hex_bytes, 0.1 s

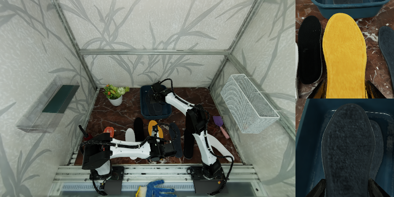R 59 771 629, -18 83 53, 97 8 22, 62. L 44 769 289, 2 73 68, 100 -2 0, 57. Camera 878, 0 77 64, 100 0 0

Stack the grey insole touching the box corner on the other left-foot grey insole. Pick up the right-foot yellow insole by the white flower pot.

7DD7E08337FD7FA8078077EA81A8187FC80A7F18C0
